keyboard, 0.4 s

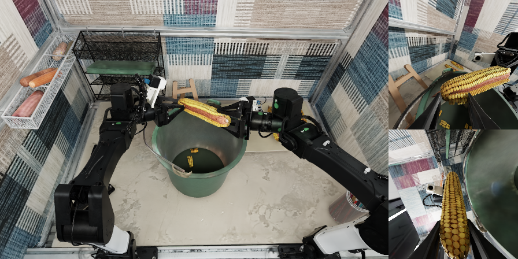R 88 534 466, -95 17 27, 10 97 -24, 47. L -50 557 538, 89 14 44, 46 -27 -85, 44. Camera 885, 1 79 62, 100 -1 0

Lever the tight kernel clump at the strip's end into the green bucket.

R> x44 L> a2 r1 e2 l1 x13
